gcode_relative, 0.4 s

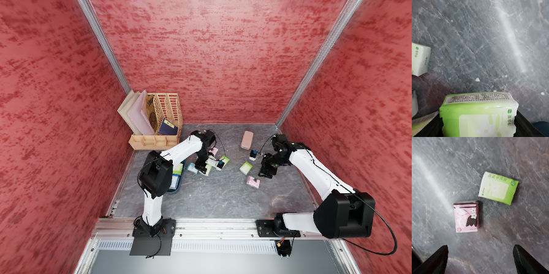R 262 -259 134, 10 22 -97, 88 -47 -1, 72. L 285 47 101, -16 -19 -97, -89 44 6, 65. Camera -50 58 797, 63 -1 -77, 0 -100 1

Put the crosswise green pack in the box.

T1 G91 G1 X0.0 Y0.0 Z0.0 A0.0 B0.0 C0.0 S71.3
T2 G91 G1 X9.8 Y56.2 Z-1.3 A0.2 B0.0 C6.6 S61.8
